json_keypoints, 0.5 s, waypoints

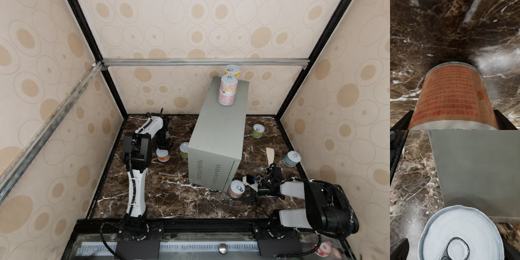R 172 -168 51, 18 88 -43, 98 -22 -4, 92. L 392 244 58, -17 3 -99, -15 -99 0, 74. Camera -127 69 872, 65 -2 -76, -1 -100 1
{"right": {"points": [150.7, -274.5, 102.9, 117.4, -156.4, 53.2, 226.5, -180.6, 48.5]}, "left": {"points": [412.4, 240.7, 176.2, 385.2, 197.1, 58.0, 399.2, 290.5, 58.0]}}

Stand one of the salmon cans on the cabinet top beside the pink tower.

{"right": {"points": [157.1, -269.3, 84.5, 125.9, -148.3, 40.5, 235.6, -172.7, 39.1]}, "left": {"points": [414.1, 240.3, 164.3, 386.3, 204.0, 46.3, 398.5, 283.6, 46.4]}}
